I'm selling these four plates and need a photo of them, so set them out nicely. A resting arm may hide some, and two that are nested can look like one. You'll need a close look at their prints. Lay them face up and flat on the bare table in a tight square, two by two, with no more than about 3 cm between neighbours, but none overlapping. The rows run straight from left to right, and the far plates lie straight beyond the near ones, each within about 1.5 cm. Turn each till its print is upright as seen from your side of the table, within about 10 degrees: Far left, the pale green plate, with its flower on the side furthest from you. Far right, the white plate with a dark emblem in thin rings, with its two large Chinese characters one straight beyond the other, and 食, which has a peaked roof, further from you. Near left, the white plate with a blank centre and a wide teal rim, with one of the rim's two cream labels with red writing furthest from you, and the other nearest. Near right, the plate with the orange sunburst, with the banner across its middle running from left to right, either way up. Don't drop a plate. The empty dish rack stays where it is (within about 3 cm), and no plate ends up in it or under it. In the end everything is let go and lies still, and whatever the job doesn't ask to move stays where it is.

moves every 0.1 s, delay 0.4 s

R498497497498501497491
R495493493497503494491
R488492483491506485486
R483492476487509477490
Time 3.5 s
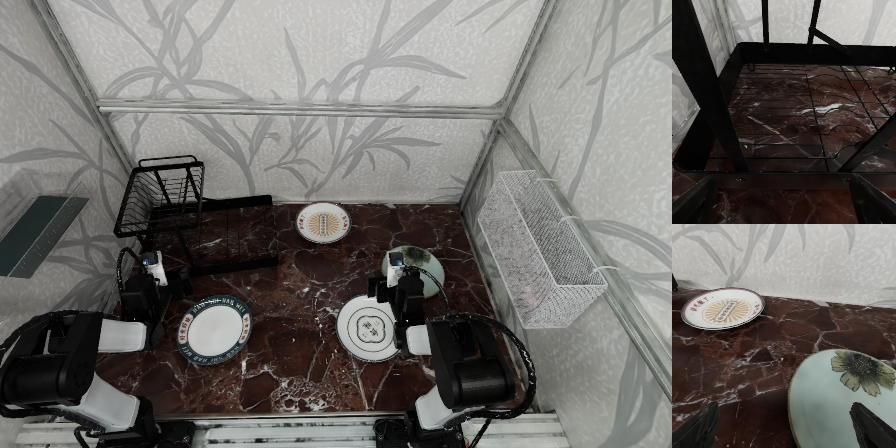C549 R541702383487531594599496515095 L389707380483538591598496520095

R483499469480512471486
R490509464474515467490
R496517458470516466486
R499519453469516466490
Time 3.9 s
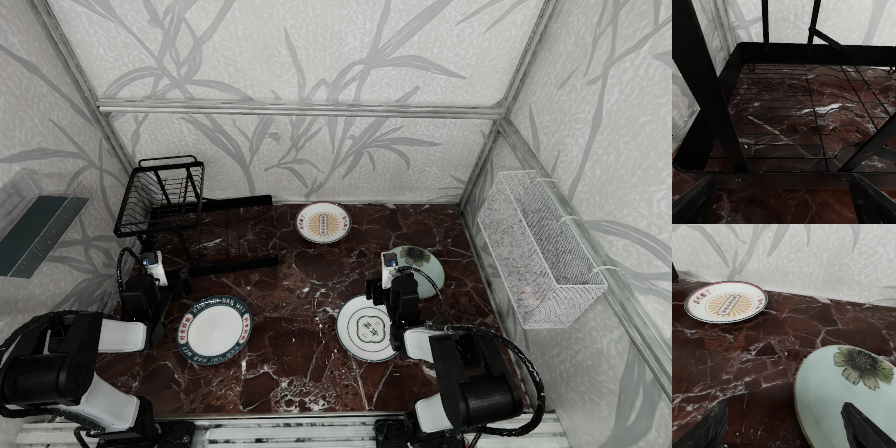C549 R537700380489536593598490515080 L389707380483538591598496520095

R500517449470516467486
R499517447471515468490
R498515443472513467486
R497511440474512466491
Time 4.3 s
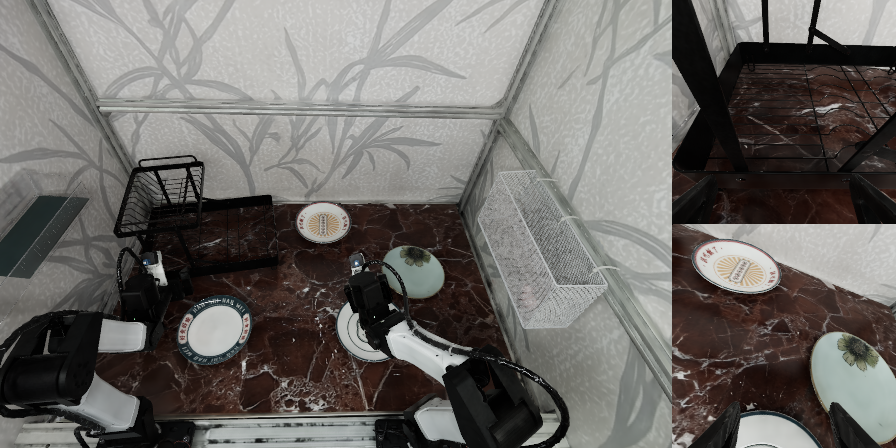C549 R524699369507556583592464516060 L389707380483538591598496520095

R493509435474511464486
R491508432475510463490
R495512441479510469495
R500516450482509475500
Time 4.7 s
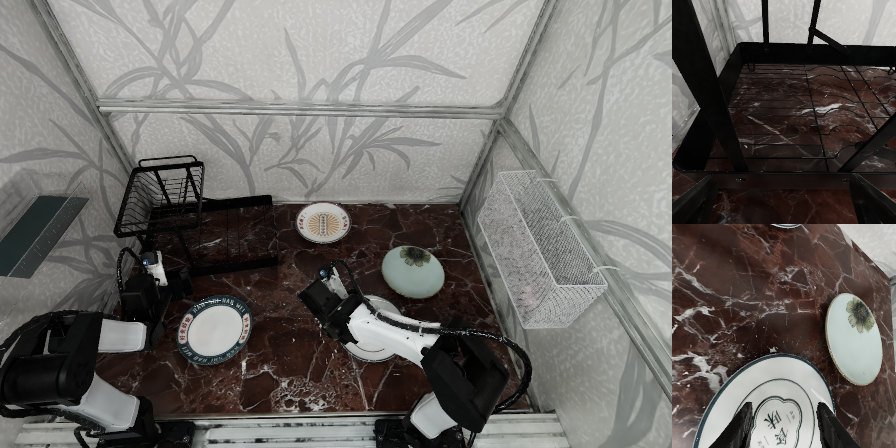C549 R514705355530571564579444525042 L389707380483538591598496520095

R509513466488509482500
R512511477493507486500
R513503486496504490500
R511497490497502492500
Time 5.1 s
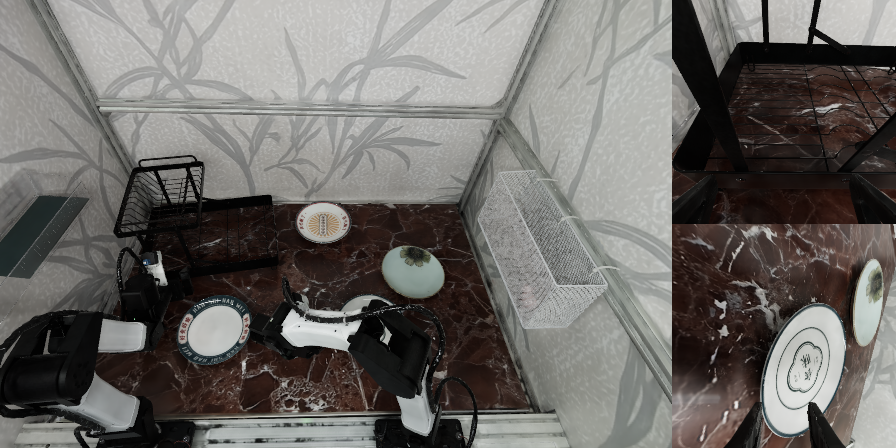C549 R504713338551571548563431536033 L389707380483538591598496520095

R510493493498501493500
R511493494498501493500
R511493495498501492500
R511493495498500492500
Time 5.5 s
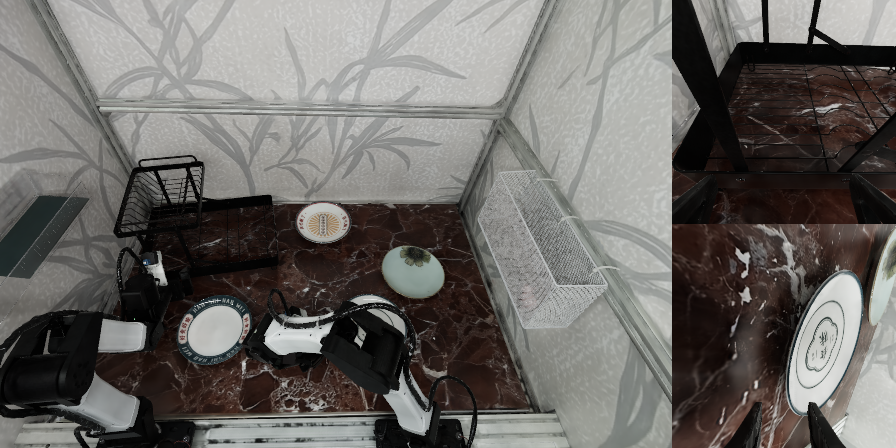C549 R505717334558570542561429536033 L389707380483538591598496520095

R509493495498500493500
R507494497499500494500
R504496498499500496500
R503498500
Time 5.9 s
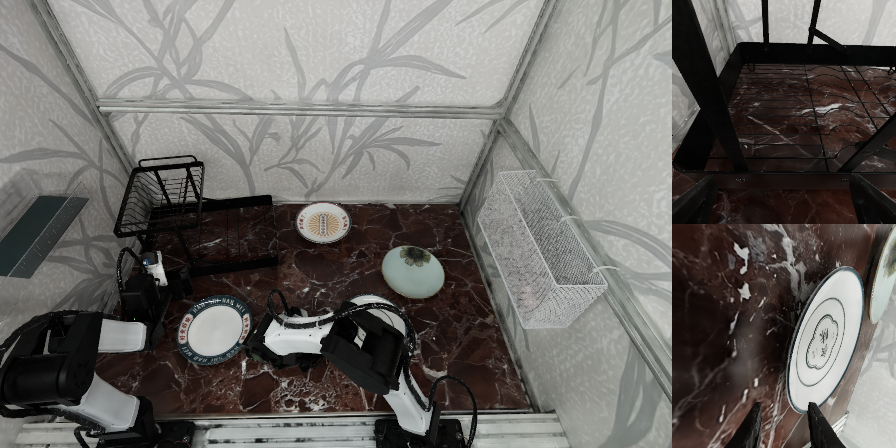C549 R506717333559569541560428535033 L389707380483538591598496520095

hold
hold
hold
hold
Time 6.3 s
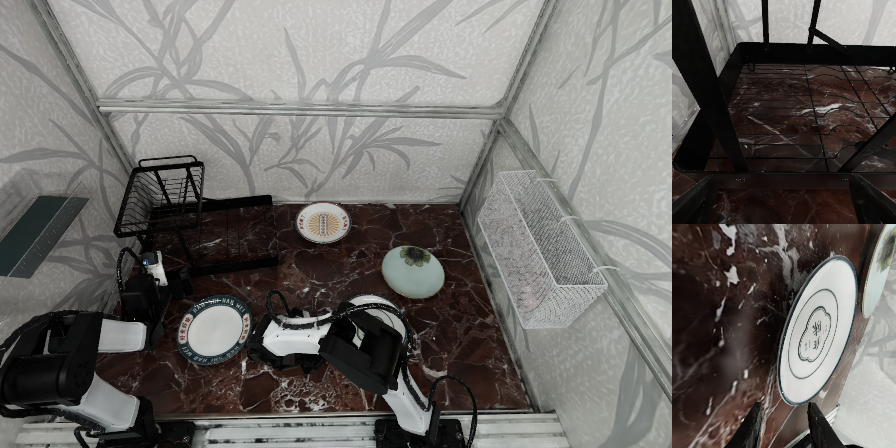C549 R507715332563567540556426536033 L389707380483538591598496520095

R503508504
R506517507
R510522510
R513524512
R513520513501499501494
R511516512501498502494
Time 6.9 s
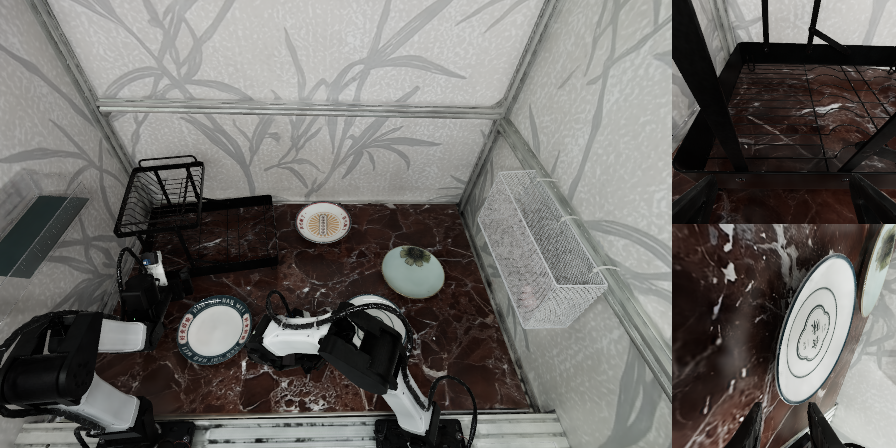C549 R508716332563567540556426536033 L389707380483538591598496520095

R509513511501498502489
R507510510501498502492
R503506509502498502500
R501504507
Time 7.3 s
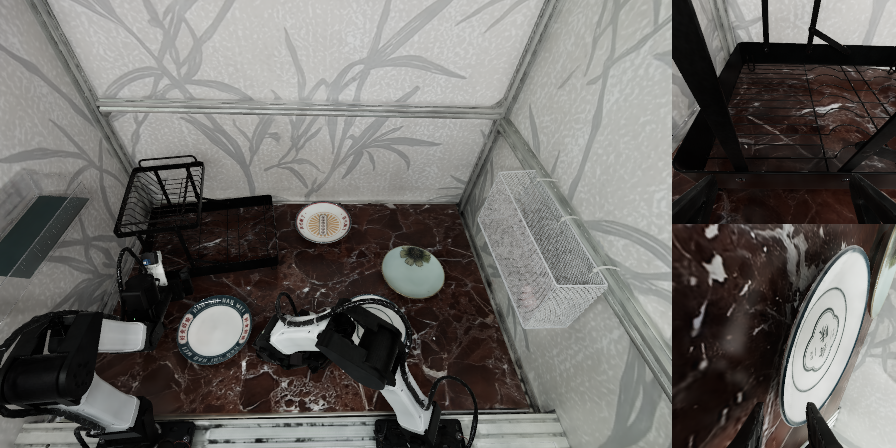C549 R513722335564566539555425536028 L389707380483538591598496520095

R500502505
R501501504
R502501503
R502501503
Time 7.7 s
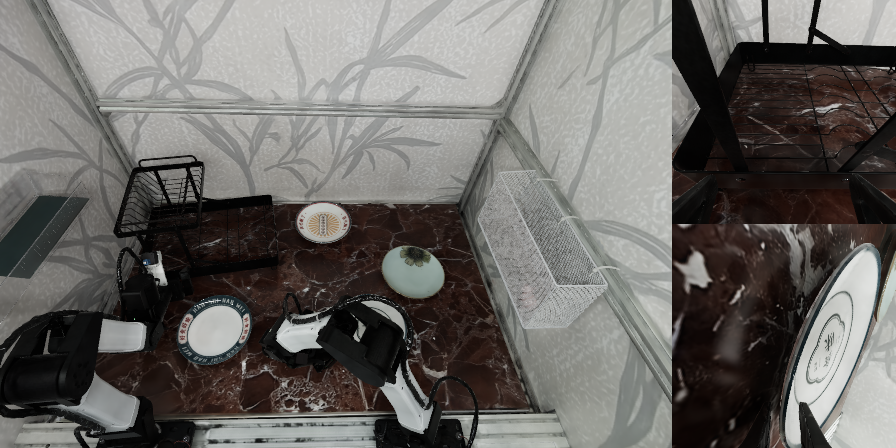C549 R514724336563567539556425536020 L389707380483538591598496520095

R501500503
R500499503
R499499502
hold
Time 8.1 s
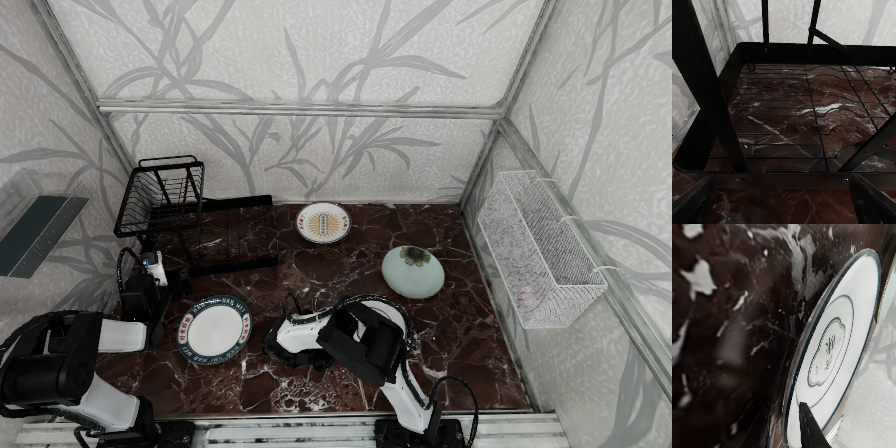C549 R514725336563566540555425537020 L389707380483538591598496520095

hold
hold
hold
hold
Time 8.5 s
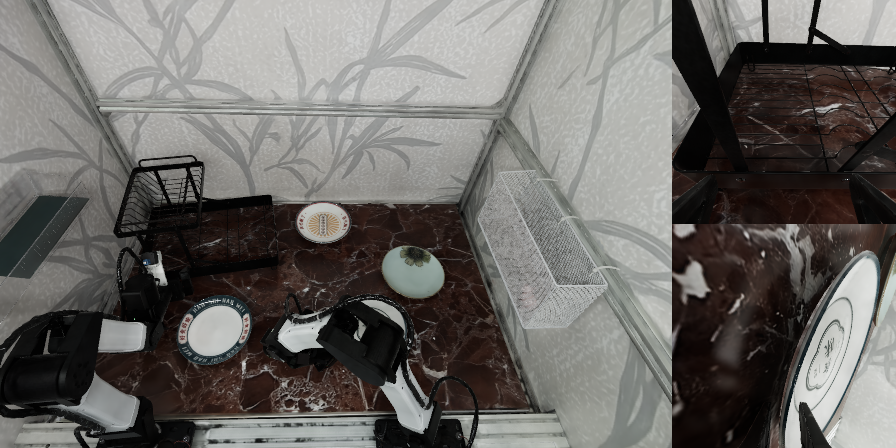C549 R514725337563566541555425537020 L389707380483538591598496520095

hold
R501500498499500500479
R501500498499500500479
R501500499499500499494
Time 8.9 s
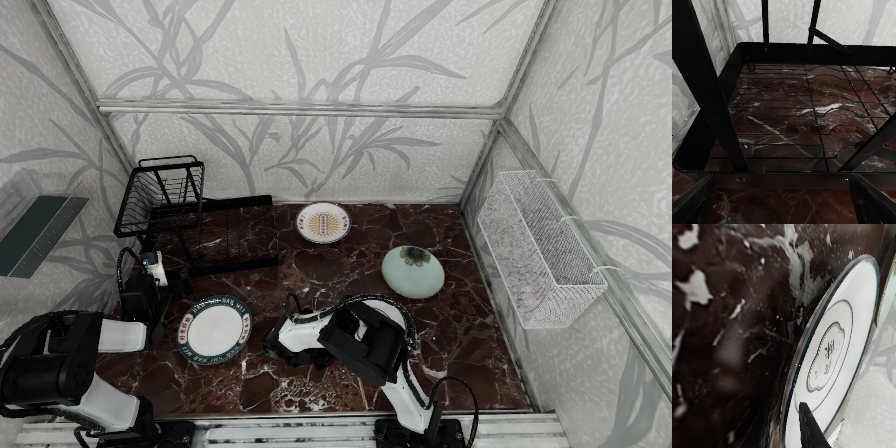C549 R514725338562567541556425536020 L389707380483538591598496520095

R499503498498501501494
R499503498498501501494
R501489500499501500494
R504475501
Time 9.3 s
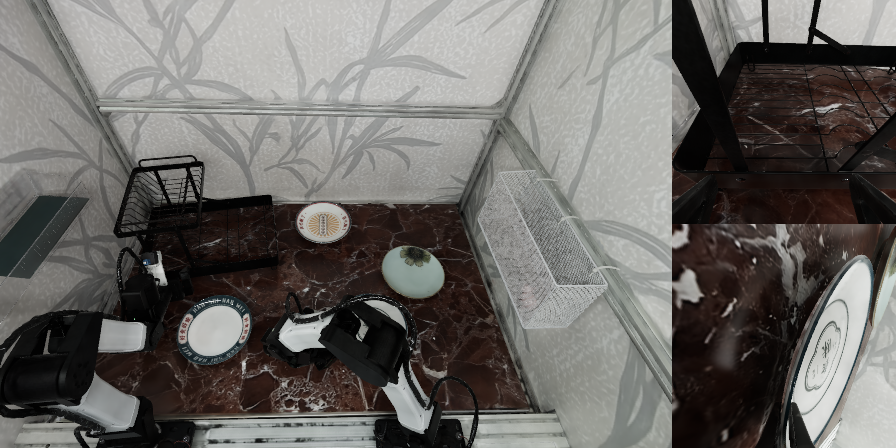C549 R514724338562566542555425536006 L389707380483538591598496520095

R506458504500499500494
R506446507501498500495
R501450511504490499495
R498458513506484498495
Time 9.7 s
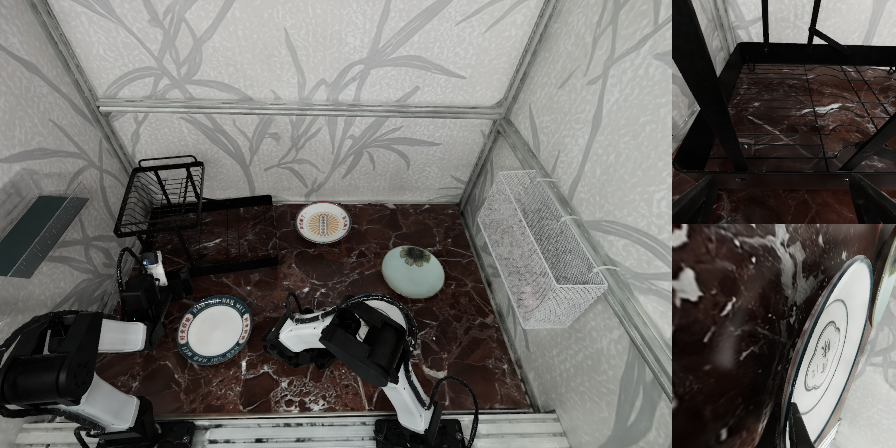C549 R515722338563566542555425536005 L389707380483538591598496520095

R494469515507475497495
R490474517510468497495
R486478517512462496495
R482478518513459496495
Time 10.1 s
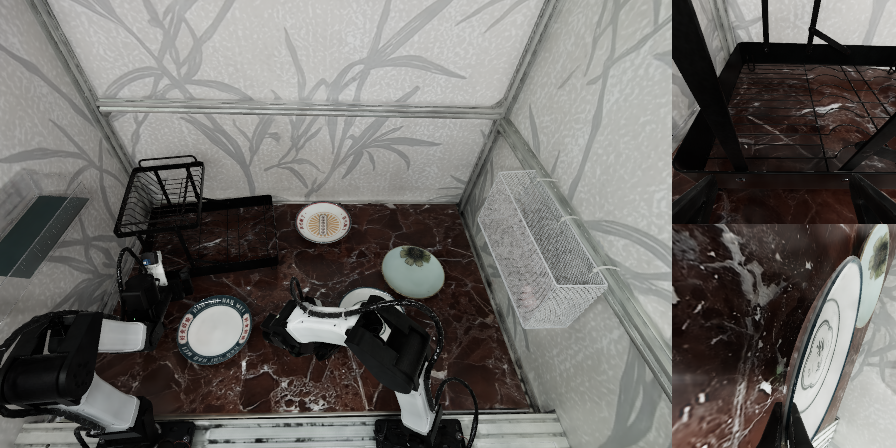C549 R514710339555571544560430538005 L389707380483538591598496520095

R480478519514460496495
R479478520514461496495
R479478519515462496495
R479477518515463496495
